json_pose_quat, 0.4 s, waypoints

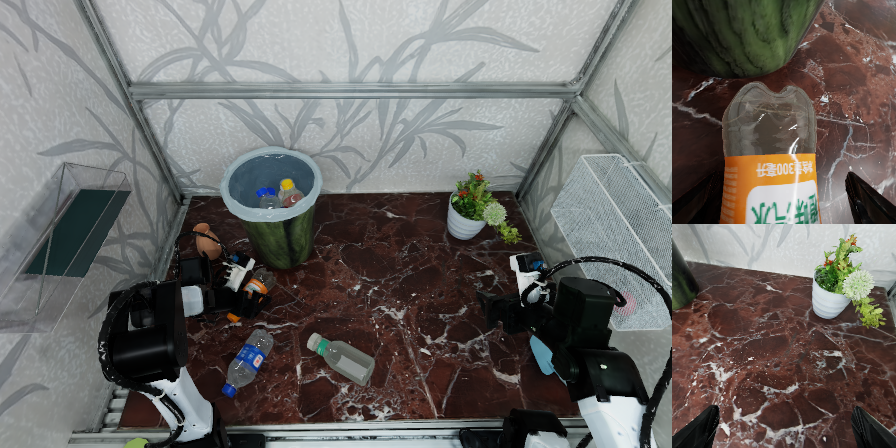R 247 -283 237, 82 18 -54, 21 -98 0, 90. L 360 269 32, 48 -56 -67, -53 -80 28, 90. Camera -109 60 886, 64 -1 -77, -1 -100 0
{"right": {"position": [0.247, -0.283, 0.237], "rotation": [0.052, -0.873, -0.095, -0.476], "gripper": 0.090}, "left": {"position": [0.360, 0.269, 0.032], "rotation": [0.236, 0.890, -0.212, 0.327], "gripper": 0.090}}

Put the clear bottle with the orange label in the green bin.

{"right": {"gripper": 0.091}, "left": {"position": [0.371, 0.269, 0.030], "rotation": [0.227, 0.886, -0.209, 0.347], "gripper": 0.076}}
